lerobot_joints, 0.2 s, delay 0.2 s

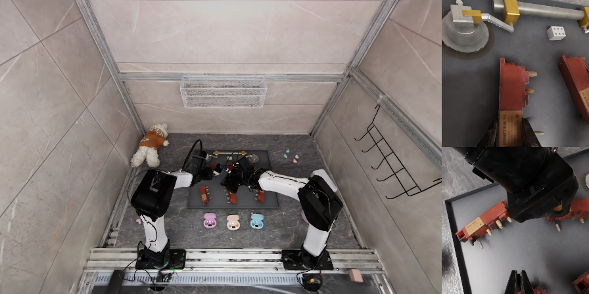R joints 42 106 67 -11 -19 -19, 318 47 94, 23 64 -73, 93 -37 -3, 4. L joints -20 109 54 7 10 -18, 419 121 35, 55 -39 -73, -21 -92 33, 23. Camera -121 62 902, 64 0 -77, 0 -100 1
{"right_j1.pos": 42.4, "right_j2.pos": 106.4, "right_j3.pos": 66.7, "right_j4.pos": -11.2, "right_j5.pos": -18.8, "right_j6.pos": -19.4, "right_grip.pos": 4, "left_j1.pos": -19.7, "left_j2.pos": 108.5, "left_j3.pos": 53.6, "left_j4.pos": 6.9, "left_j5.pos": 10.1, "left_j6.pos": -17.8, "left_grip.pos": 25}

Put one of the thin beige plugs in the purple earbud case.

{"right_j1.pos": 69.4, "right_j2.pos": 97.5, "right_j3.pos": 61.4, "right_j4.pos": -20.1, "right_j5.pos": 14.9, "right_j6.pos": 22.7, "right_grip.pos": 0, "left_j1.pos": -19.7, "left_j2.pos": 108.4, "left_j3.pos": 53.5, "left_j4.pos": 7.0, "left_j5.pos": 11.2, "left_j6.pos": -17.5, "left_grip.pos": 19}
